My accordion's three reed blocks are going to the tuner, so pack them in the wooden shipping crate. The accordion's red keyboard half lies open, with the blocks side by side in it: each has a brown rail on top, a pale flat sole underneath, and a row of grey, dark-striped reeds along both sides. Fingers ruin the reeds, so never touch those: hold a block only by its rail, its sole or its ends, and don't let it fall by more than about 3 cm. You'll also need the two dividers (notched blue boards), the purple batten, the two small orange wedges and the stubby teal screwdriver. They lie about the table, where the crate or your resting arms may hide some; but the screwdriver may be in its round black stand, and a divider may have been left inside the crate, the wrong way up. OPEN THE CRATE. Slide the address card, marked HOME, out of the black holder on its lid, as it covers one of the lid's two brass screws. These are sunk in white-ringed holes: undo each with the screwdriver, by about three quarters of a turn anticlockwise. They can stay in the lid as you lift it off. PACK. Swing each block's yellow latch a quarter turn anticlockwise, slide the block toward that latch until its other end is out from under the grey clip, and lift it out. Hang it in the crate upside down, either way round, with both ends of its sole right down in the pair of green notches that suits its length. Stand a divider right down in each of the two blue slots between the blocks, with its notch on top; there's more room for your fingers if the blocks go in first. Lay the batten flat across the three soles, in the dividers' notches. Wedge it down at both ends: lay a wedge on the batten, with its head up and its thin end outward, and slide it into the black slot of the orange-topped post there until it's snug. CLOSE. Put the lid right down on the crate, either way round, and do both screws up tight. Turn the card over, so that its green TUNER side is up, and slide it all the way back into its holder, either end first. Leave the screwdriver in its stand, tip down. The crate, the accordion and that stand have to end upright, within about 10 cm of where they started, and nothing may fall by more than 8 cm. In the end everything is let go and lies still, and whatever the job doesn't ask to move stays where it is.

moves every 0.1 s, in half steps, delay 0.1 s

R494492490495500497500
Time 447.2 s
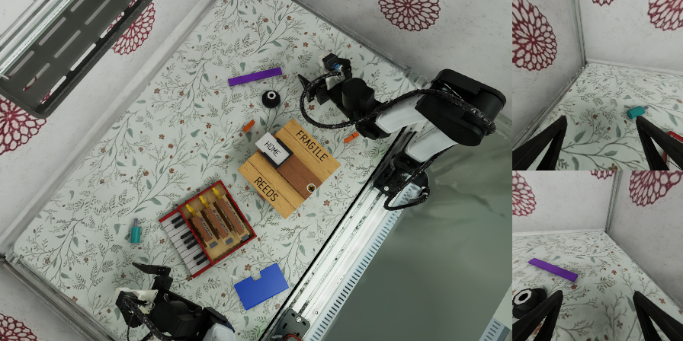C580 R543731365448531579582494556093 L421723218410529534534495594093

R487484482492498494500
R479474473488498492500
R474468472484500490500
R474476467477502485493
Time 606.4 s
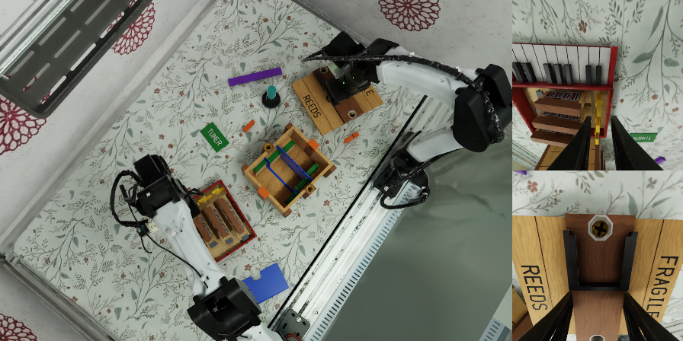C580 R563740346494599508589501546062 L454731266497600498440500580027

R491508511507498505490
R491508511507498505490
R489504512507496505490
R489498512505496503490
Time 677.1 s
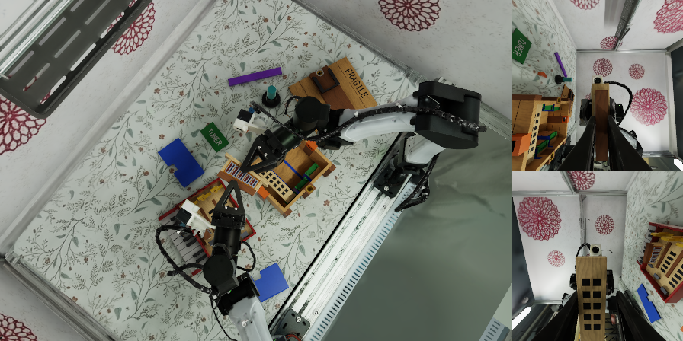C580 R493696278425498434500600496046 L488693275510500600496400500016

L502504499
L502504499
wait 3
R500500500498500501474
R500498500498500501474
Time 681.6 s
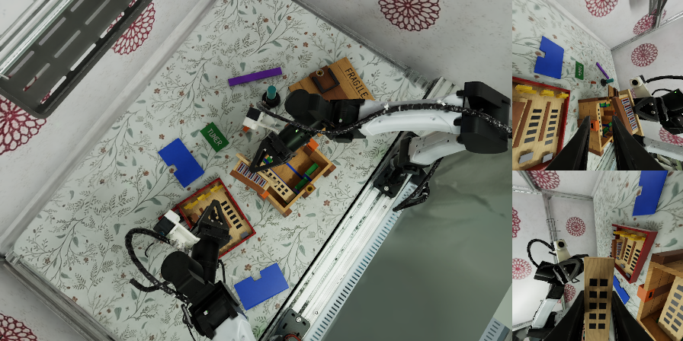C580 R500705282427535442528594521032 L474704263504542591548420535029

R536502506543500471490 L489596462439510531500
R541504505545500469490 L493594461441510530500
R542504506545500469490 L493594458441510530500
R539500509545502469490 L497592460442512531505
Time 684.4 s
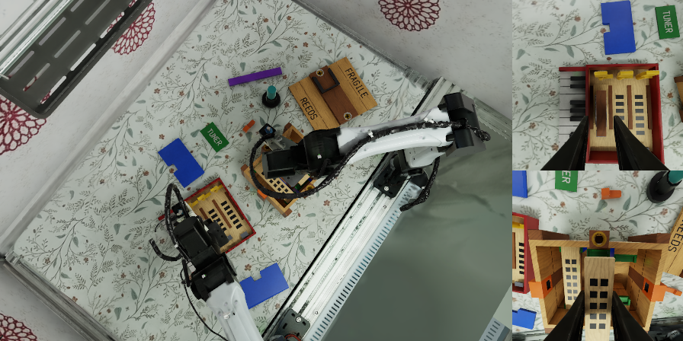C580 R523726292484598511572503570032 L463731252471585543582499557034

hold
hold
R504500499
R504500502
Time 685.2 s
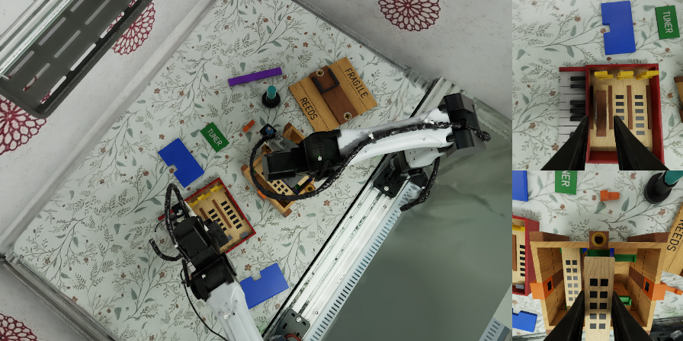C580 R523725291484598513573503568032 L463731252471585543582499557034

hold
L498512504503500500494
R502502499 L497522508503500500494
R502504499499498498490 L497528508
L501526502
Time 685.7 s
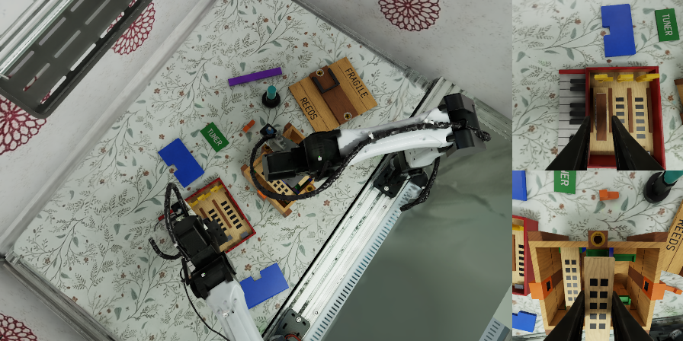C580 R523725291484598513573503568032 L462731253471585544582499557029

R502504499 L503526497
R500504497 L506528495
R500504497 L506532495
R500506497 L508528491
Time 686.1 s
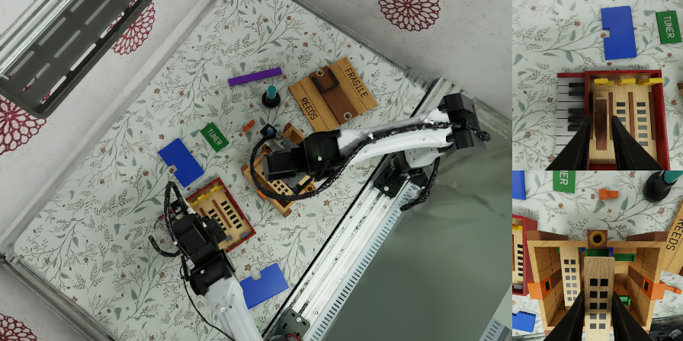C580 R524726291484598513573502568032 L461733255470584545582499557029

R500508497 L508522491
R497510497 L508516491
R495508497 L509516489
R493508495 L509518489
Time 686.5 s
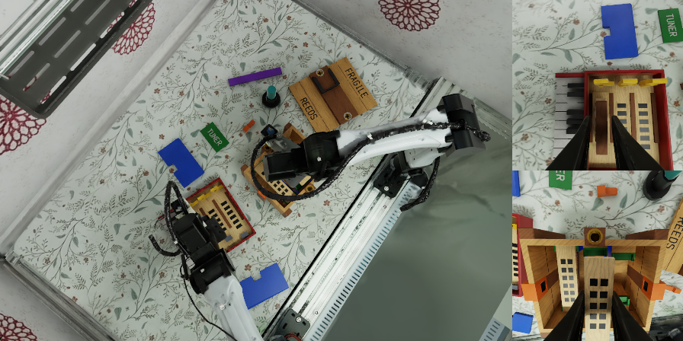C580 R525727292486598513573501568032 L461734255470584546582499557029

R492508497 L509518489
R492506497 L508514491
R492502497 L505508493
R492500497 L503504497
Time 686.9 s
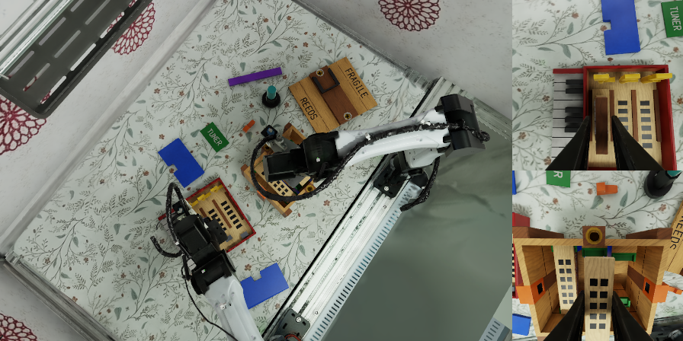C580 R525728292486598513573501568032 L462736254471585544582499557029

R492500497
R493500495
R496500495
hold
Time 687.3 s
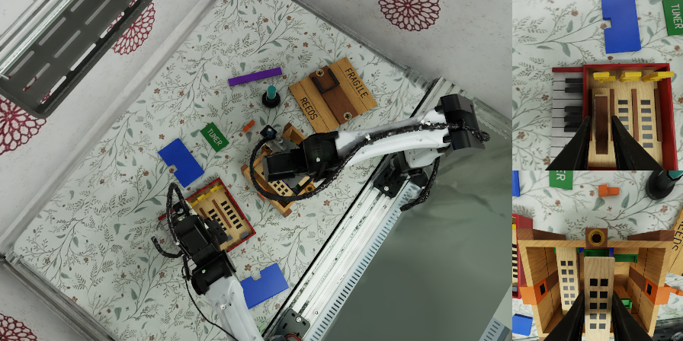C580 R524728292485598513573502568032 L462736253471585544582499557029

hold
hold
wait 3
L500498500500500500479
R500502500500498500490 L500498500500500500479
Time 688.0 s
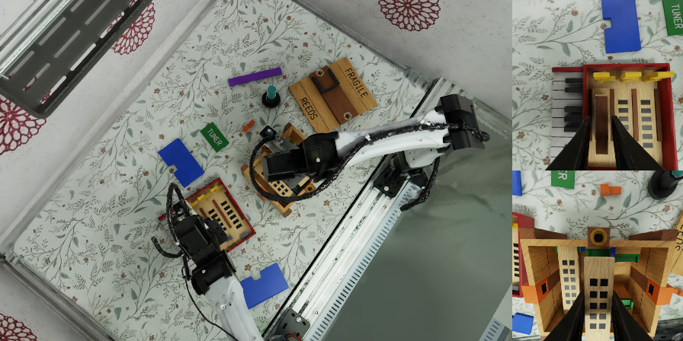C580 R524728291485598512573503569032 L462736253471585544582499557023

L500498500500500500490
L500500500500500500493
R498504501 L498500504500500500493
R498506501 L495500507500500500493
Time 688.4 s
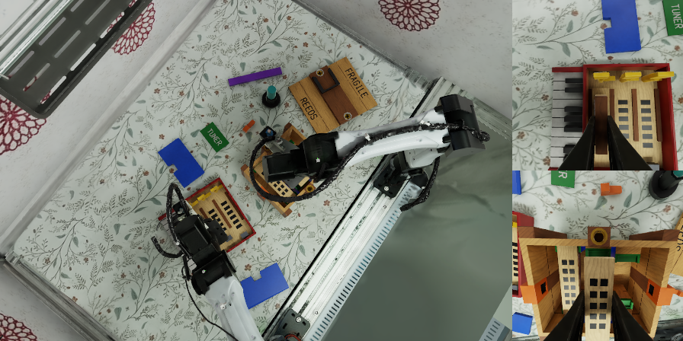C580 R524728291485598512572503569032 L462736253471585544582499557016

R498510501 L493500511
R498512501 L490498513
R498510501 L490498516
R498510501 L489498518
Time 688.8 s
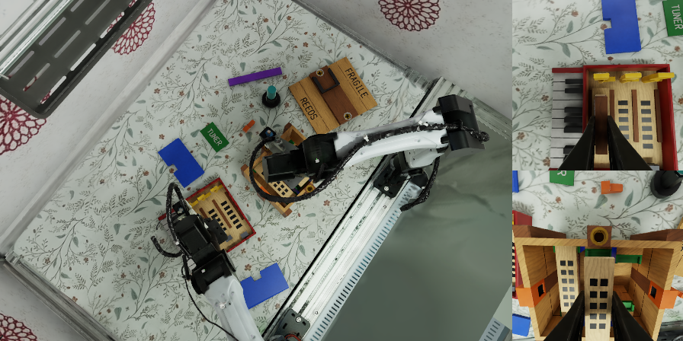C580 R524730291485598512572502570032 L461737254471585544582499557015

R500510500 L490498513
R500512500 L493498511
R500508500 L495498510
L495498510
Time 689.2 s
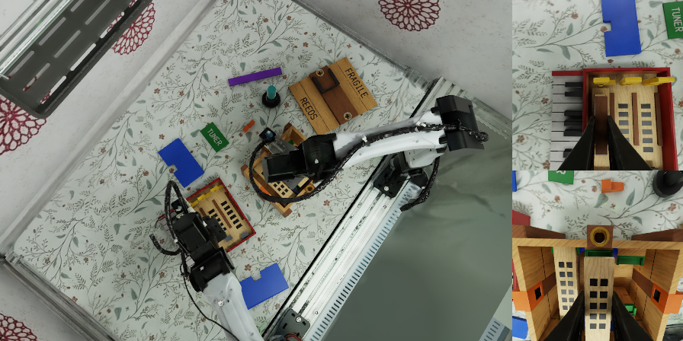C580 R524731291484598512572503570032 L461737255471585544582499557015

L494498508
L495498507
L497498505
hold
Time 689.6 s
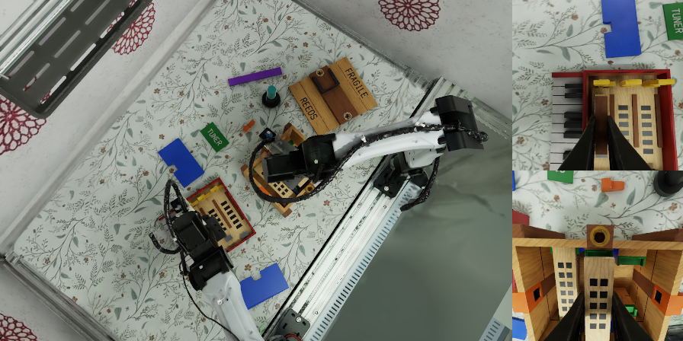C580 R524731291484598512572503570031 L460737256471585544582499557015

hold
hold
hold
hold
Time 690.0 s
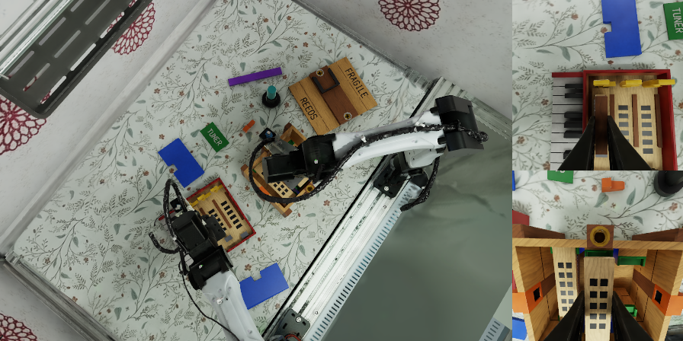C580 R524732291484598512572503570031 L460736256471585544582499557015

R500506500
R500510500
R500516500
R500518500
R498518501
R498516501
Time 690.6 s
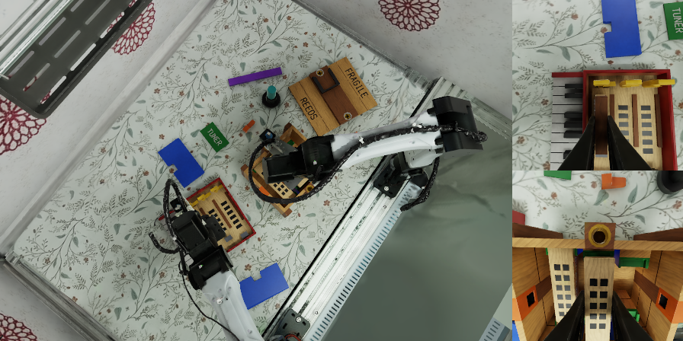C580 R524734291485598512572503570031 L460736256471585544582499557016

R497514500
R499510498
R499510498
R499508498
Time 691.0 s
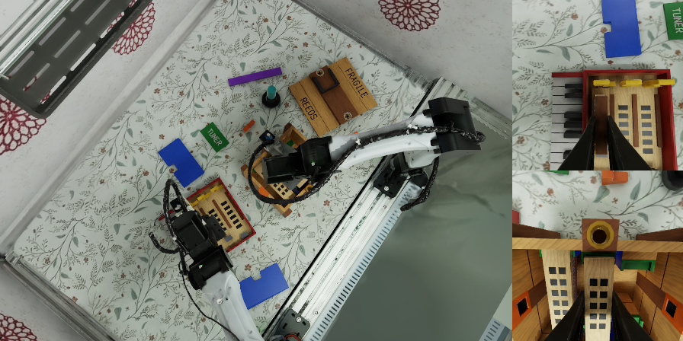C580 R524736291485598512572502570031 L460736256471585544582499557016

R498508501
R498510501
R499508498
R497508500
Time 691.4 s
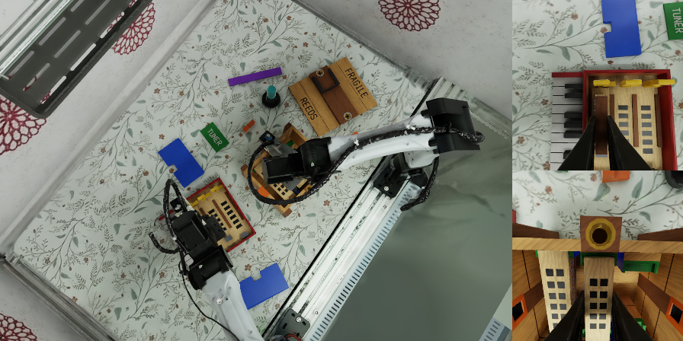C580 R524738291485598512572503570031 L460736256471585544582499557016

R500506500
R500504500
hold
hold
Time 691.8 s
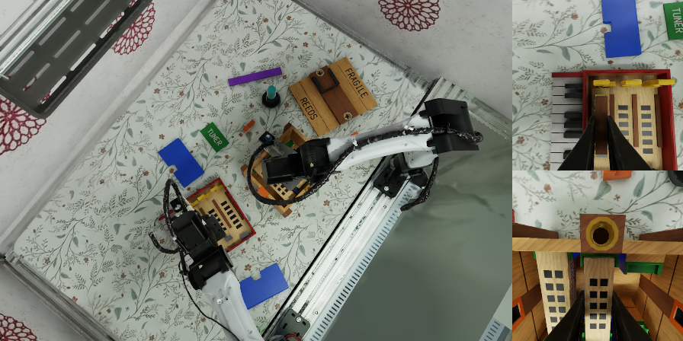C580 R524738291485598512572503570031 L460736256471585544582499557016

R500502500 L498492501
R500504500 L498484501
R500504500 L498468501
R500504500 L500452503
R500504500501502502514 L500430500
R500504500501502502509 L500412500
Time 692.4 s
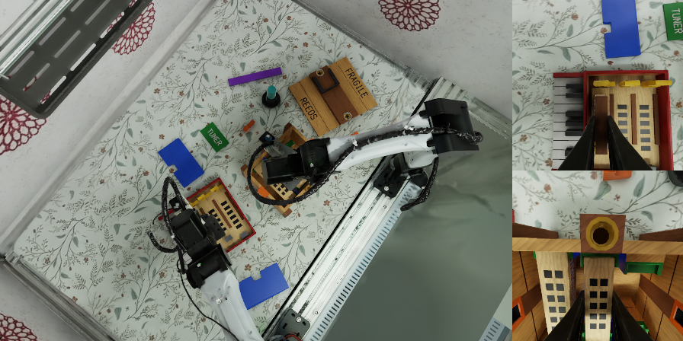C580 R524739291484598512572503570033 L460735256472586542582499557016

R500504500500502500506 L511398504515498493490
L521388509525496484490
R497478503 L531400515535494473490
R497458503 L540422516538492465490
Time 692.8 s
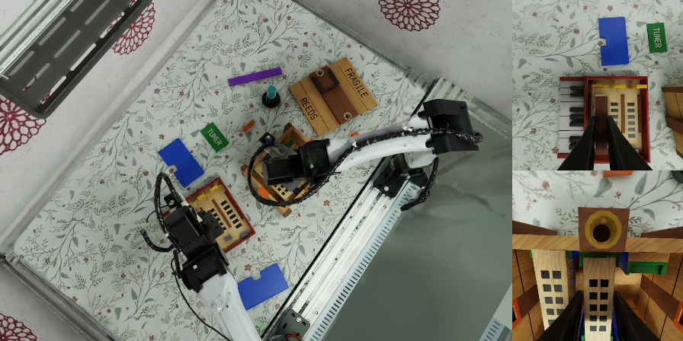C580 R524739291485598512572503570040 L461724258475585547582493557016

R494430502495500507500 L548444509537492457490
R493408501489500512500 L552456508536492453490
R490408498479496521500 L552456508539492453490
R485414497468496530500 L555458508539494453490
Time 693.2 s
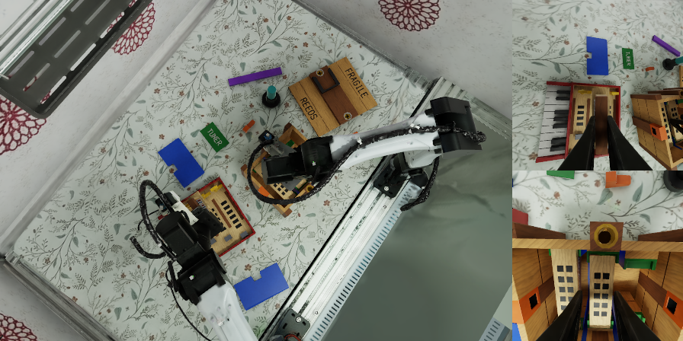C580 R523733290482598510572506569040 L464716262486578560575469558016

R480430496463494534500 L556458510541494452490
R475442490460492537500 L554456511542494454490
R473452484459488538500 L553452513542494454490
R469450482457488542500 L551448514543494455490
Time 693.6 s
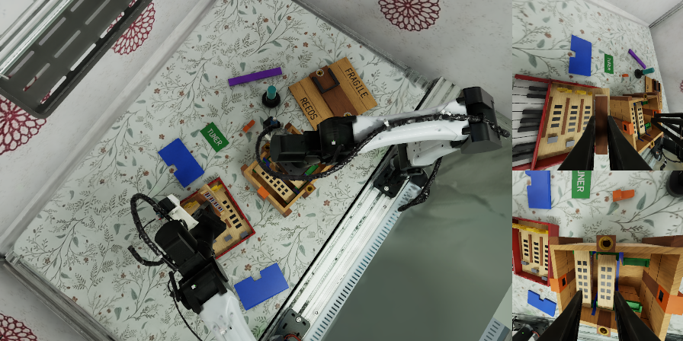C580 R521724291468595495571527565040 L470713264497568573563444554016

R465442480455486546505 L550444515543494455490
R461434479455486549506 L548444516545496454490
R458430478456486551505 L547442515546496455490
R458428478458486552500 L548440516546496455490
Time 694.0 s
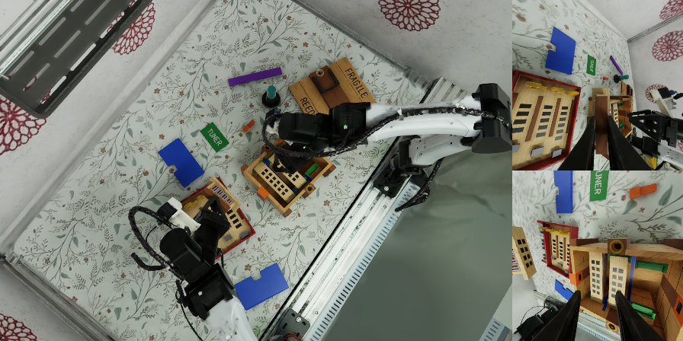C580 R518721290454585476564551557046 L475709268505554584546424545016

R458426478456486553500 L548436516547496457490
R459422480456488556500 L546430516549496458490
R459418480456488556500 L548428516549496458490
R459412480456488556500 L548426516548498461490
